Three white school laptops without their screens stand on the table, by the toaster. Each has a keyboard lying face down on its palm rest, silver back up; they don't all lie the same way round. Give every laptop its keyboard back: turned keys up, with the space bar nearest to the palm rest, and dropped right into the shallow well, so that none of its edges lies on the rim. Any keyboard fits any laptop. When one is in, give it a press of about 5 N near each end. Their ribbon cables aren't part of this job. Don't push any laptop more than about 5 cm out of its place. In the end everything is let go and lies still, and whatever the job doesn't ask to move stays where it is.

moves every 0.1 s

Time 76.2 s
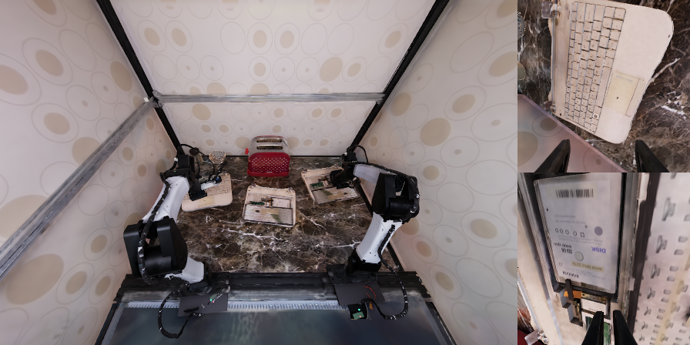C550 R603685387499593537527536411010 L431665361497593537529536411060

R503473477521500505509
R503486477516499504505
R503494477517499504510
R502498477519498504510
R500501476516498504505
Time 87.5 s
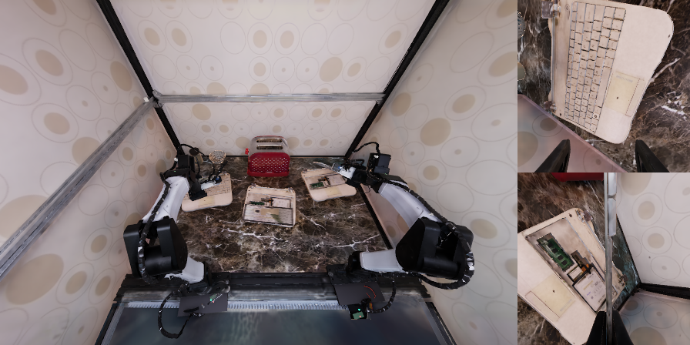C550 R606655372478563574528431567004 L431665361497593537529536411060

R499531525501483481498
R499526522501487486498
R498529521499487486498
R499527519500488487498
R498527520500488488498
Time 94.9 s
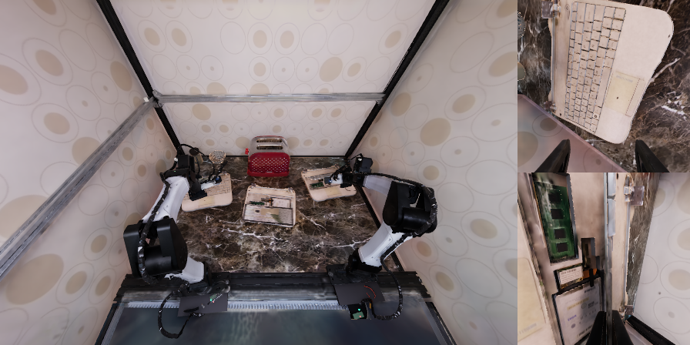C550 R611679388472570565479429567004 L431665361497593537529536411060

R497501502499498506498
R498501503499498505498
R496500500499499505498
R495500499499499505498
R494500498499499505498
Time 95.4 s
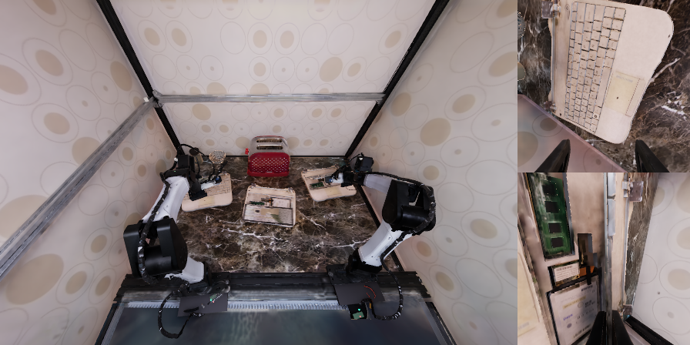C550 R612680389471570565479429567004 L431665361497593537529536411060

R494501498499499505498
R494501498499499505498
R494500498499499505498
R494501498498499505498
R494501498498499505498
R494501498498499504498
R494502498499500503498
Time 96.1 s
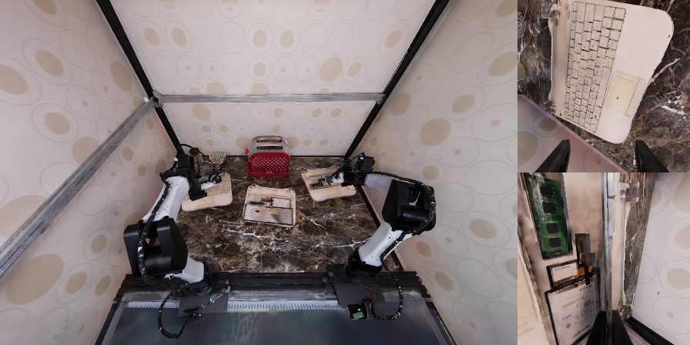C550 R612679389470569565481428567004 L431665361497593537529536411060

R495502498
R496502498
R496503497
R496503497
R497503497
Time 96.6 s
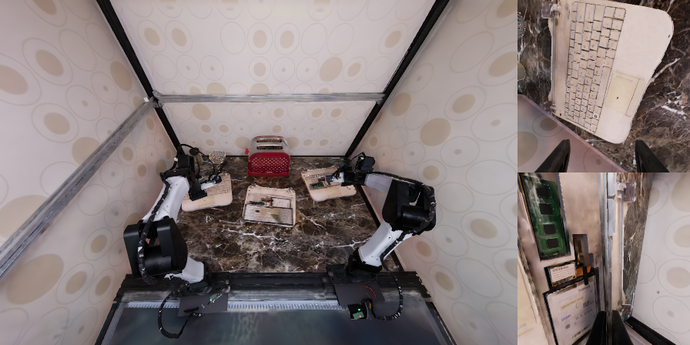C550 R612679390469569566482428567004 L431665361497593537529536411060

R497503497
R497503497
R497503497
R497502497
R497502497
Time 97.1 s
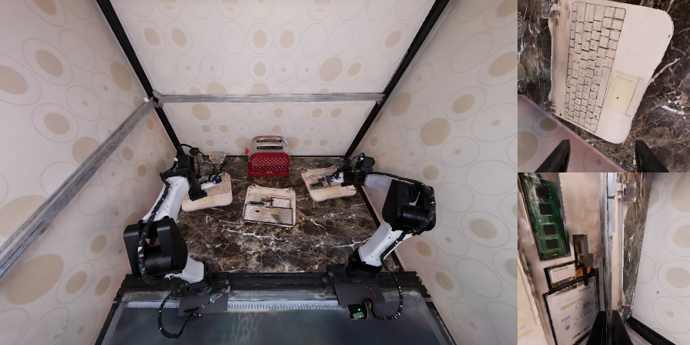C550 R612679390469568566482427566004 L431665361497593537529536411060

R498502497
R498502497
R496494495498499501498
R495486493498499502498
R493487492498499502498
R492488493
R493491496
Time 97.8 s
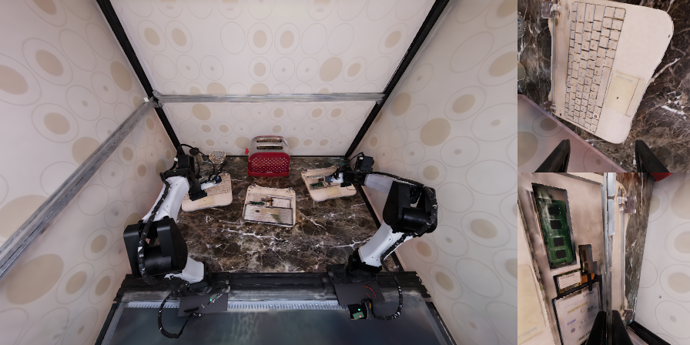C550 R609679387466570563483430569004 L431665361497593537529536411060

R494493497
R496490500503501498498
R498490501503501498498
R501489503503501498498
R503489504503501498498
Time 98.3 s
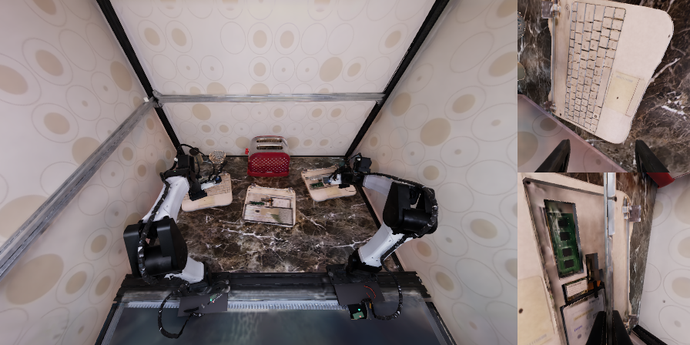C550 R607679386466570562483430570004 L431665361497593537529536411060

R503489504504501498498
R503489504503501498498
R503489504503501498498
R503489504503501498498
R504490504504500498498
R505490505504500498498
R505491506504500498498
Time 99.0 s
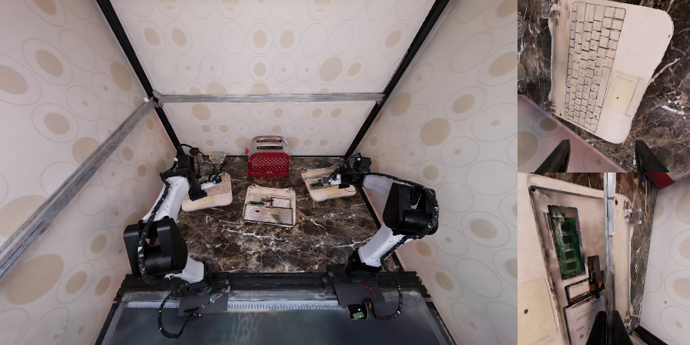C550 R606679385466571561484431571004 L431665361497593537529536411060

R505492506504500498498
R505492506504500498498
R505492506504500498498
R505492506504500498498
R505492506504500498498
R504492506504500498498
R503492506504500498498
R503493506504500498498
R503494505503500498498
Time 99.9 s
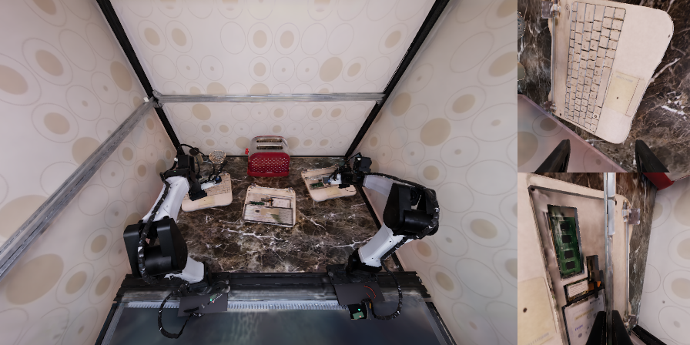C550 R606678385466571562483431570004 L431665361497593537529536411060

R502495505503500499498
R502496504
R502498503
R501499501
hold
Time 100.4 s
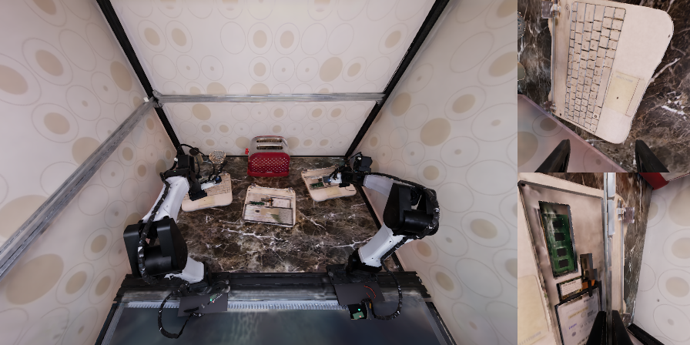C550 R606677386466569564482429568004 L431665361497593537529536411060

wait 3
R502506501
R502510502500501499498
R502511502
R502514501
R502517499497501500498
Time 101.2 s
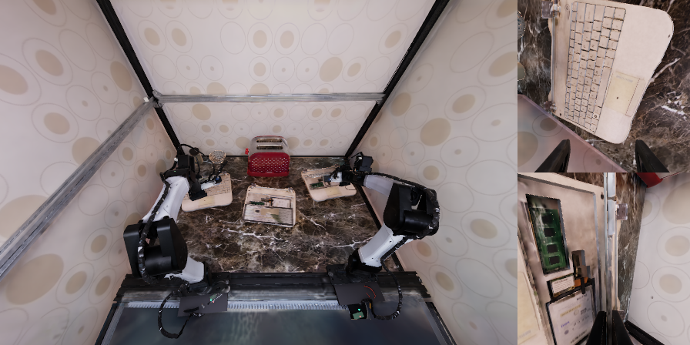C550 R607676388467567566482427565004 L431665361497593537529536411060

R504518499496501500498
R507519499495500500498
R506519499495500500498
R506519500495500500498
R504518500495499501498
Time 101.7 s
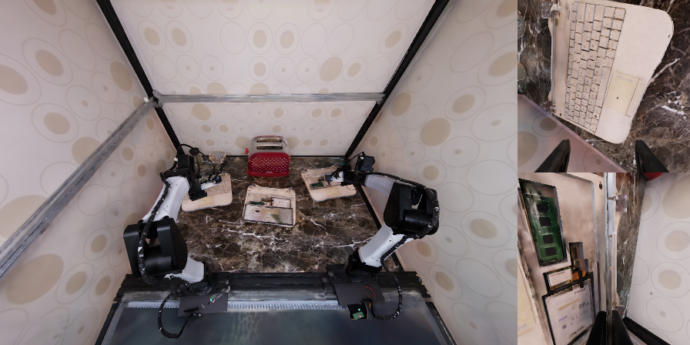C550 R610676389469567567482426565004 L431665361497593537529536411060

R503517500495499501498
R502518499495499501498
R498519497494499502498
R496519496494499502498
R496519496494499502498
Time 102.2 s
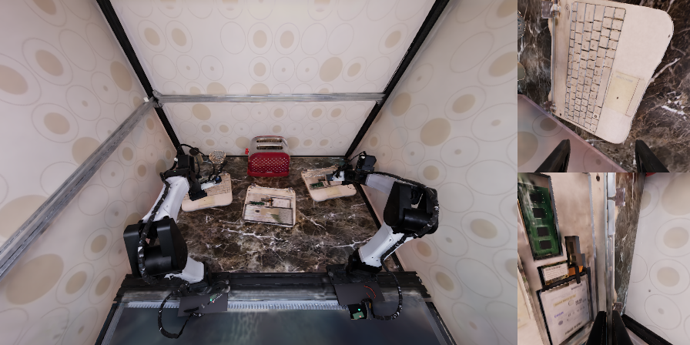C550 R611675390469567568481426565004 L431665361497593537529536411060

R496519496494499502498
R497517496494499502498
R497511497496499501498
R498503498
R498502498
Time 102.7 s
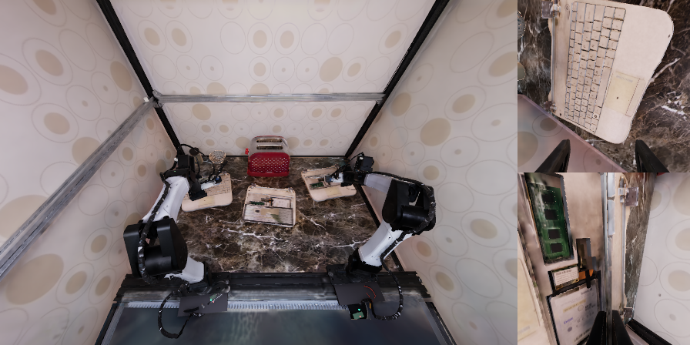C550 R611679389468570565481429568004 L431665361497593537529536411060

R499502498
R499502498
R499502498
R499502498
R499502498
R499502498
R499502499
R499502499
R499502499
R499502499
R499502499
R500502499
R499502499
R499502499
R499502499
R500501499
R496498497499499501498
R492494495499497501498
R490494494499497502498
R487494493500498502498
R485494493500498503498
R485494493500498503498
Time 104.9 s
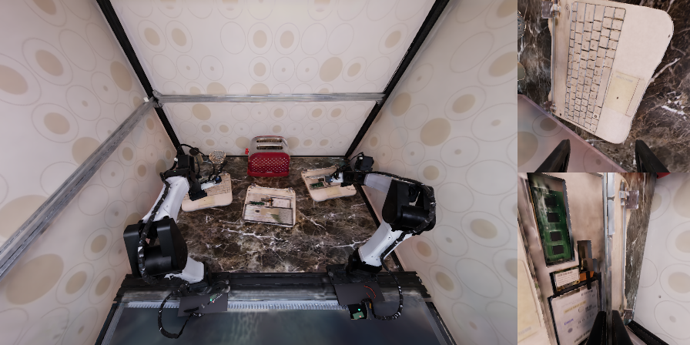C550 R610679389467570564481429568004 L431665361497593537529536411060

R487496492499498503498
R489497493499499504498
R491500493499499503498
R493503494499499503498
R493503494499499503498
R493503494499499503498
R493503494499499503498
R493503494499499503498
R494502494499499503498
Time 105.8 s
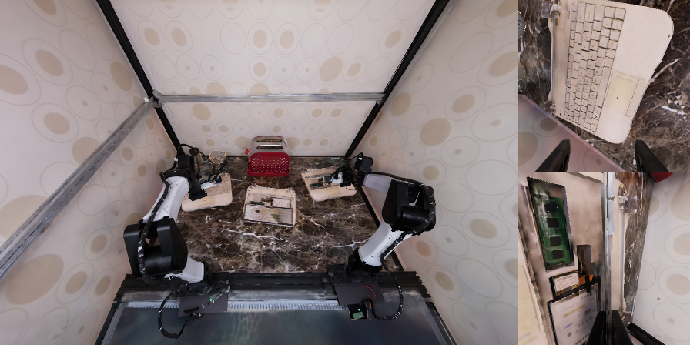C550 R609679389466569565481428567004 L431665361497593537529536411060

R495501495
R495501495
R496501495
R499499498
hold
hold
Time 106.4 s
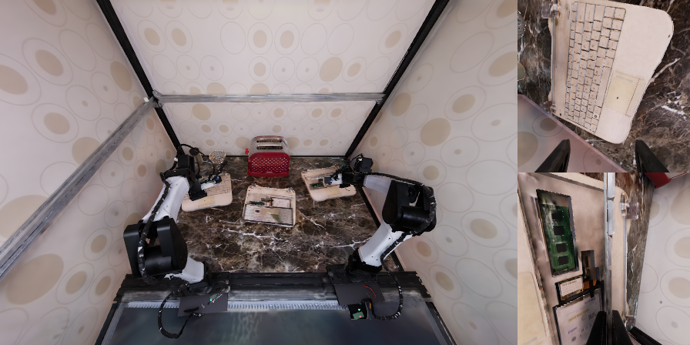C550 R608680388464568564482428567004 L431665361497593537529536411060

hold
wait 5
R504500502
R507499503
R507499503
R509499504
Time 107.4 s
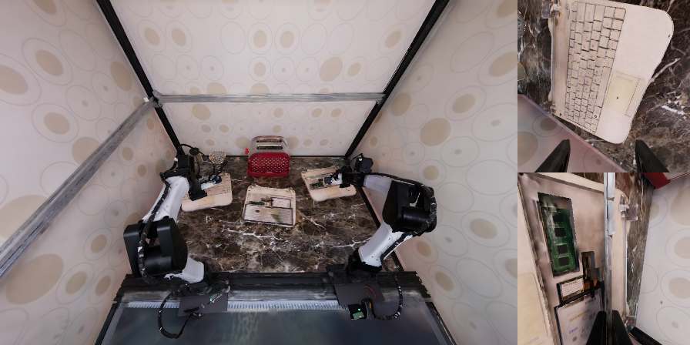C550 R608680387463568563483428568004 L431665361497593537529536411060

R511499506
R511499506
R510499506
R509500507
R509500507
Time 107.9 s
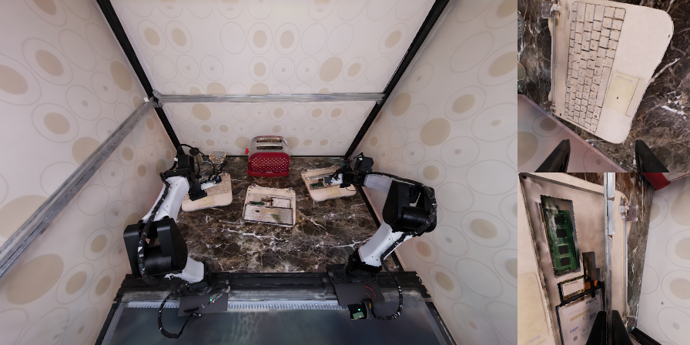C550 R608679387463569562483429568004 L431665361497593537529536411060

R509500507
R509500507
R509501506
R508502506
R507503506502501497498
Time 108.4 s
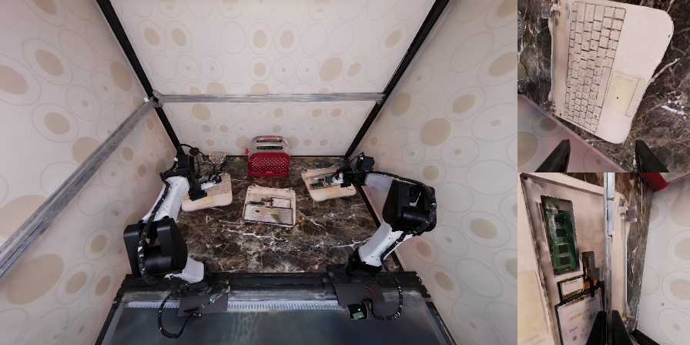C550 R608679387461569561483429569004 L431665361497593537529536411060

R507502505502502497498
R507501504501502497498
R506500503501502498498
R506500503501502498498
R505499502
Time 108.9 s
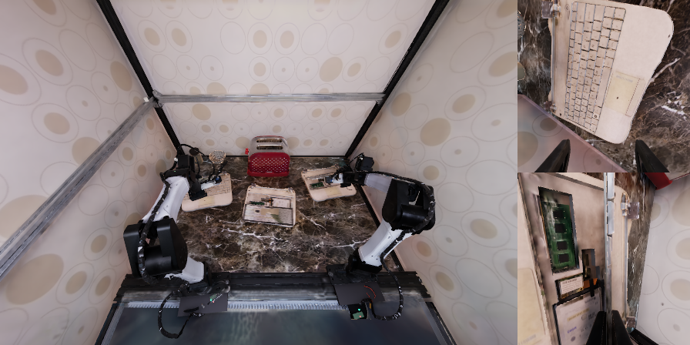C550 R609680388462569562482429568004 L431665361497593537529536411060

R503498502
R502498501
R502498501
R500502500494501497516
R499507500487500495516
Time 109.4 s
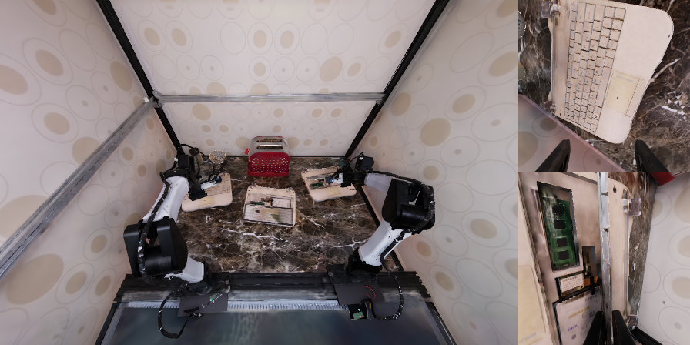C550 R610680389465571561482431570012 L431665361497593537529536411060

R498509499480499494523
R494510494477497495512
R488512489474496497517
R486515484473495497512
R485517483472495498517
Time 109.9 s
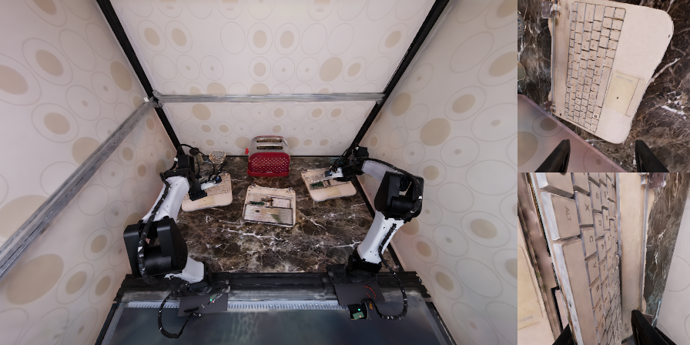C550 R613682392473586543480451585043 L431665361497593537529536411060

R485517482473495499511
R485513483478495500506
R485510484485495501500
R484507487490495502500
R484505493494495502500
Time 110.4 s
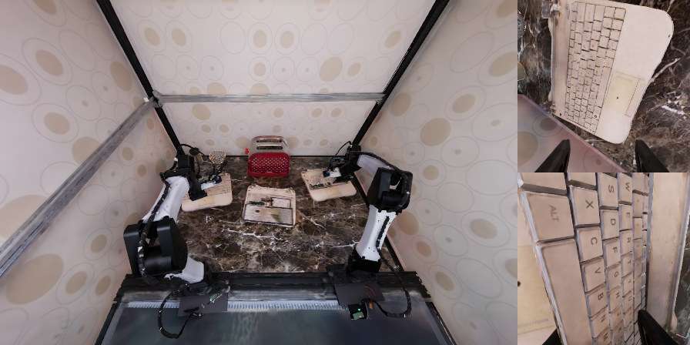C550 R614687390475594525479469593052 L431665361497593537529536411060

R484504498496495502500
R484502499498495502500
R484500499499495503500
R484497499499495503500
R484497499499495503500
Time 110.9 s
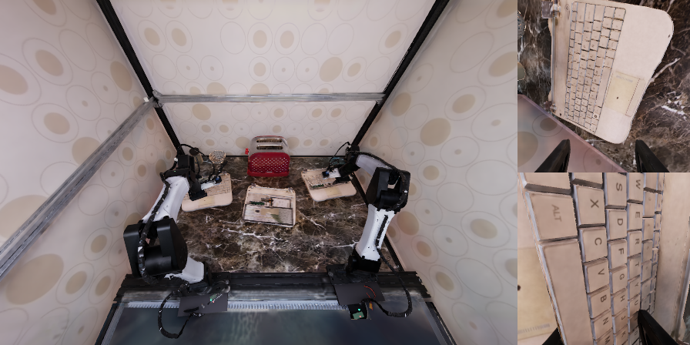C550 R613688390476594523479472594052 L431665361497593537529536411060

R484497499499495503500
R484497499500495503500
R485497499500496503500
R488498499500496503500
R493497500500497502500
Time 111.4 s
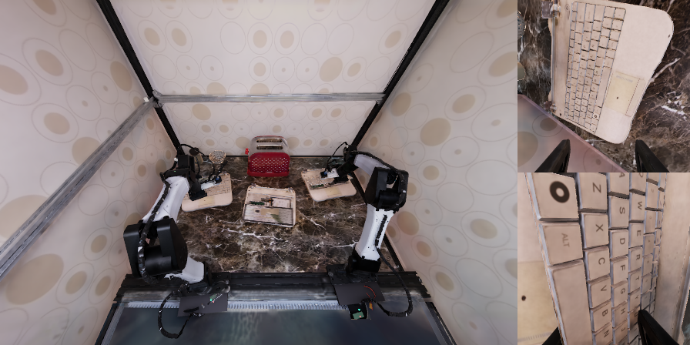C550 R610688390474594521477473593052 L431665361497593537529536411060

R496497500
R498498501
hold
hold
R500500501501500500535
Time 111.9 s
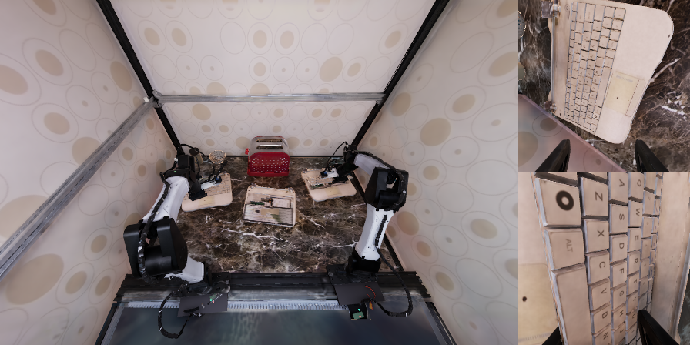C550 R610688390473594521476472593060 L431665361497593537529536411060

R500500500501501500535
R501500500500501500518
R503501499
R503501498
R503501498
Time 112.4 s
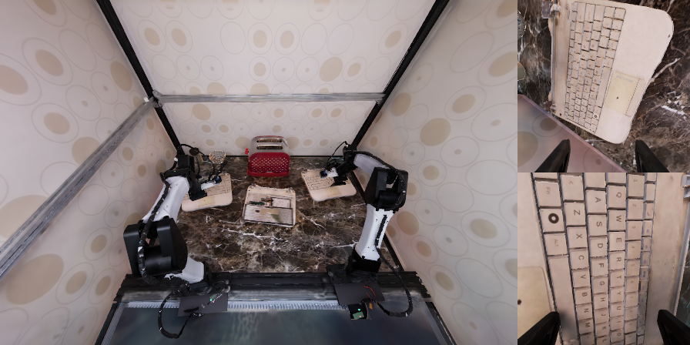C550 R609688391472593522475471592087 L431665361497593537529536411060

R504500492
R504500487
R506488487497508496500
R507472490495514493500
R512461496494520490500
R513452502494523489500
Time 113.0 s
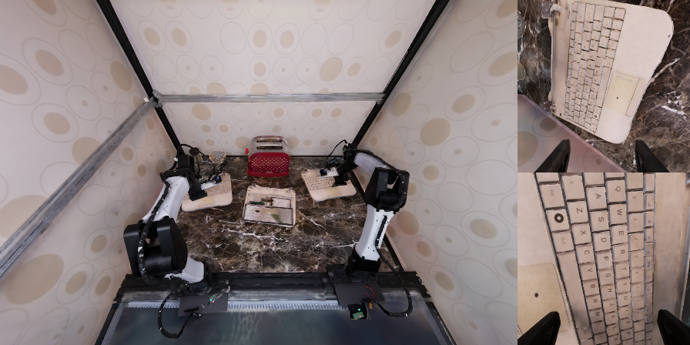C550 R610683389479595521485476596087 L431665361497593537529536411060

R515451505495525488500
R516459503492526488500
R513481495490520491500
R510502488489513494500
R506514482489507496500
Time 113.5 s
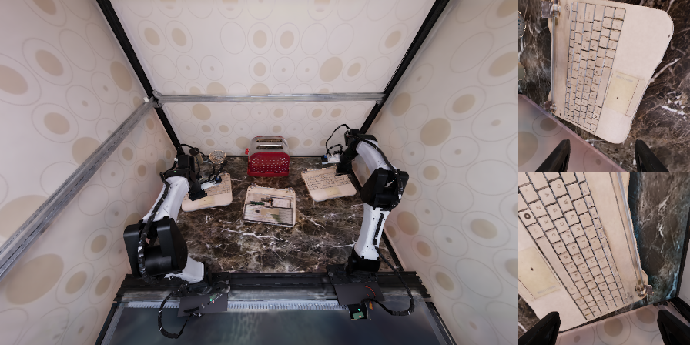C550 R612668394493597524505476597087 L431665361497593537529536411060

R505511486492504497500
R504509491494503497500
R503508492495502498500
R502508494496501498500
R501505496
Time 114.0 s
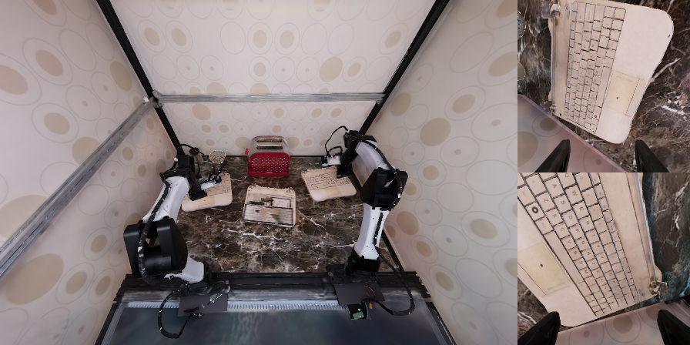C550 R613669391496598519508481598087 L431665361497593537529536411060

R500503498
hold
hold
hold
hold
R513506504501500499460
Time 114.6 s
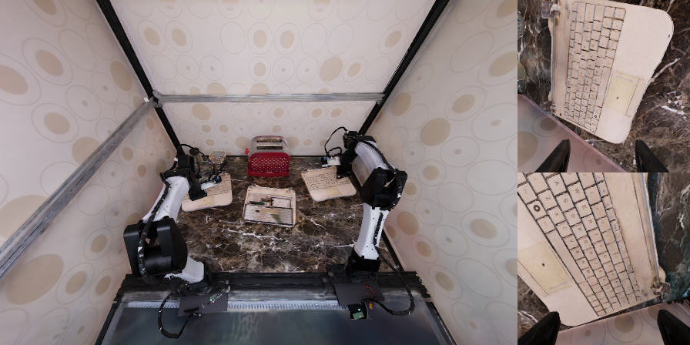C550 R613670390496598518507482598077 L431665361497593537529536411060

R527513506501500498460
R539518509501499496460
R536515508502499496460
R536515510503498495463
R534514512504497495485
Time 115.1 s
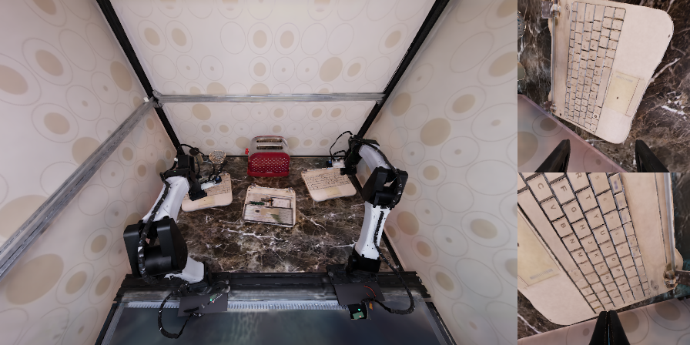C550 R624677391499599516508484598000 L431665361497593537529536411060

R533517512504496495500
R529518511503496495500
R523517508503497496500
R514515508504498497500
R508511507503498498500
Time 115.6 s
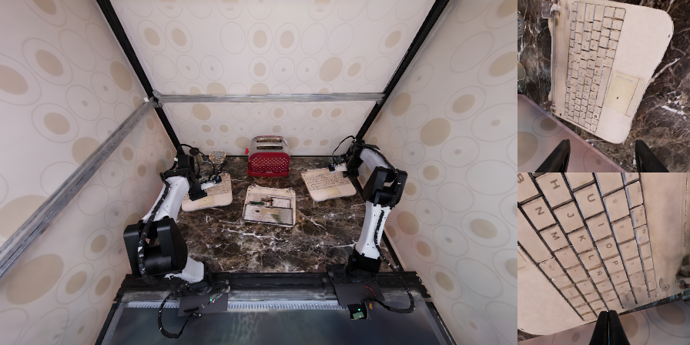C550 R631685393502599516505484598000 L431665361497593537529536411060

R507509507503498498500
R507507508504499498500
R507508506503499499500
R507506505503499499500
R506505506503499499500
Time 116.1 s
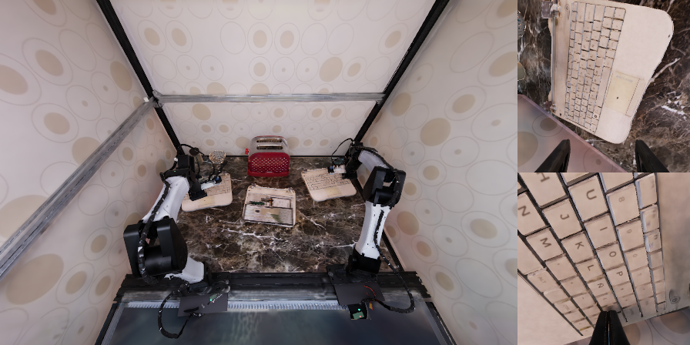C550 R631689393502599517505483598000 L431665361497593537529536411060

R506506505503499499500
R506507505
R506507505
R505505505
R505503505
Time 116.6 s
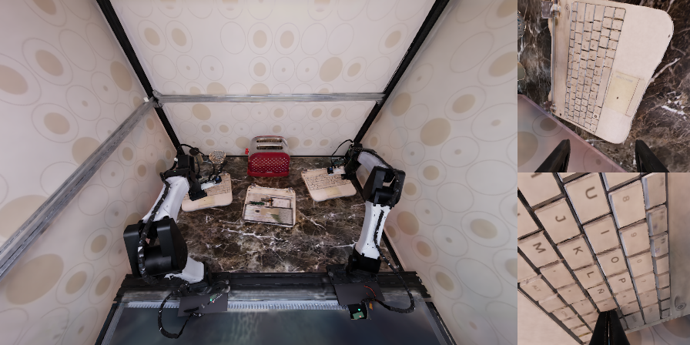C550 R631691394503598517505483598000 L431665361497593537529536411060

R505503505
R506503505
R506503505
R506503505
R504503505
R503503504
R503504501
R502504500
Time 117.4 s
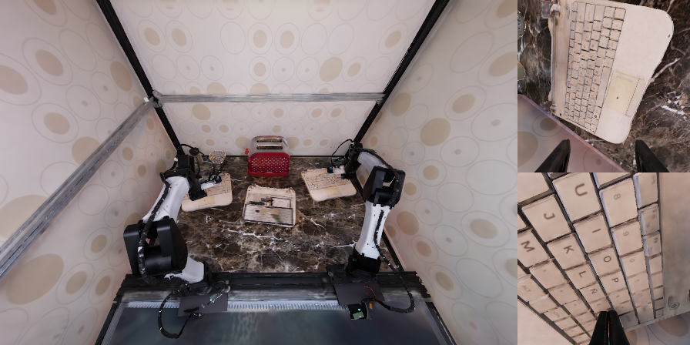C550 R631691395503598519503480598000 L431665361497593537529536411060

R502503500
R499488499
R496473497
R482468495499501503500
R469463493499502505500
R462463491499502506500
R452464490500502507500
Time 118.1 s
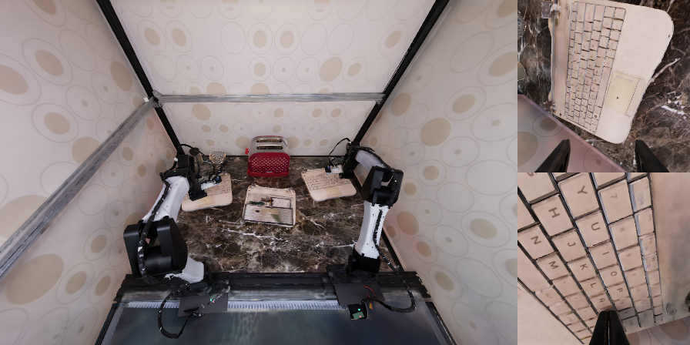C550 R625689394501599516504484599000 L431665361497593537529536411060

R450462490502502507500
R451462489503502507500
R451467488502503507500
R450471488502503507500
R451474488502503507500
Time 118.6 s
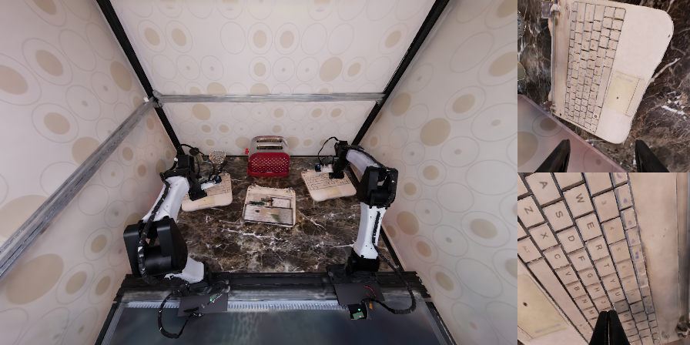C550 R608686390495599514504486599000 L431665361497593537529536411060

R450475489502502508500
R451474492503502508500
R453475493504502508500
R452479493504503508500
R454482493504503508500
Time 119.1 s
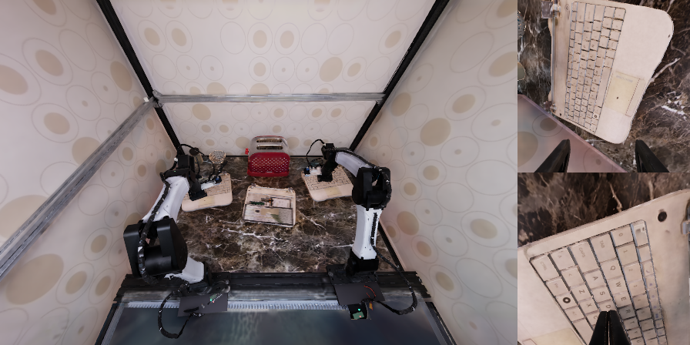C550 R591688386489599512504489599000 L431665361497593537529536411060

R458483495504503508500
R468481497504503507500
R480484501505503505500
R489487503505503504500
R493487502505503504500
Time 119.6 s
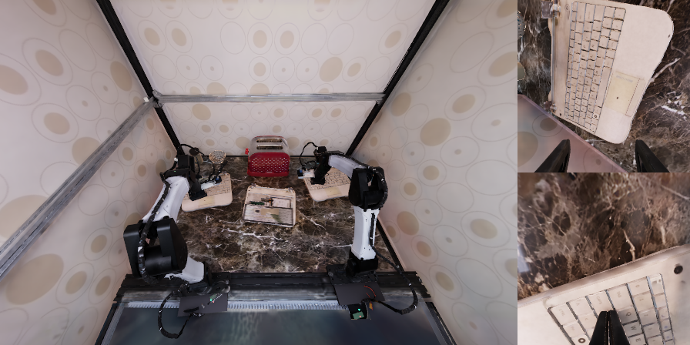C550 R583691385486598512506489599000 L431665361497593537529536411060

R494489501504502503500
R494492501503502503500
R494495501502501503500
R494496501502501503500
R494499501502501503500
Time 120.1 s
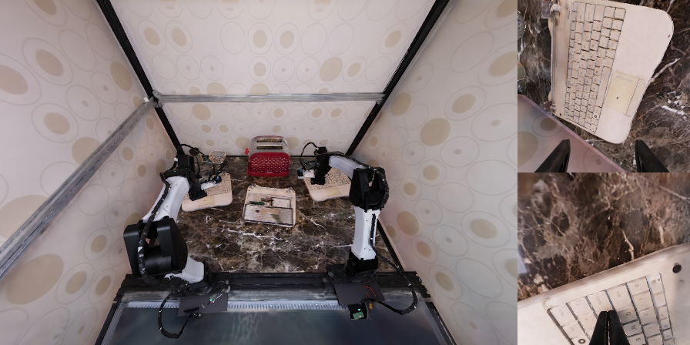C550 R583691385485598514506487599000 L431665361497593537529536411060

R494501501502501503500
R494504501502501503500
R494506501501501503500
R494505501501501503500
R494505501501501503500
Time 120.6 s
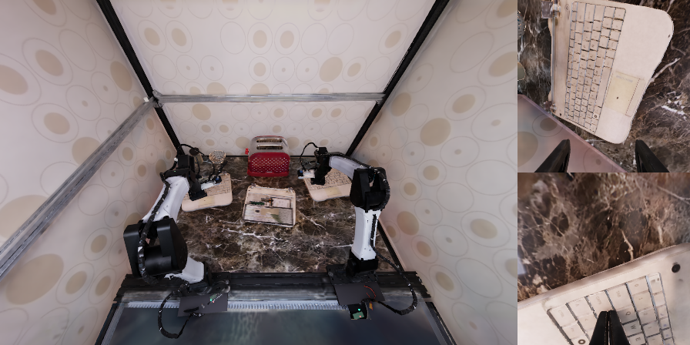C550 R583691385485598515506486599000 L431665361497593537529536411060

R494505501501501503500
R494505501500501503500
R494505501
R494505501
R494505501
R494505501
R488485498502505502514
R482465495503509502508
